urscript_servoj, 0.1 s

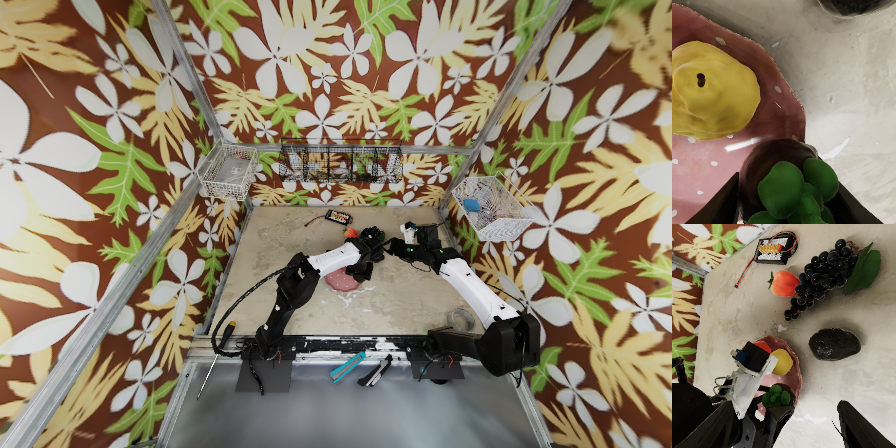R joints 12 73 57 -31 -26 29, 326 -158 187, 51 55 -66, 5 -79 -61, 78. L joints -52 122 100 -60 2 -36, 271 -45 58, 5 -11 -99, -30 -95 9, 55. Camera -114 60 885, 63 0 -77, 0 -100 0
servoj([0.2046, 1.2717, 0.9888, -0.5379, -0.4624, 0.5125]) # right
rq_move(48) # right
servoj([-0.9089, 2.1356, 1.7435, -1.0442, 0.0344, -0.6206]) # left
rq_move(108) # left

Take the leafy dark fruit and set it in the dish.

servoj([0.2622, 1.4661, 1.2282, -0.9085, -0.1771, 0.9600]) # right
rq_move(46) # right
servoj([-0.8929, 2.1675, 1.7391, -1.0280, 0.0070, -0.6222]) # left
rq_move(218) # left
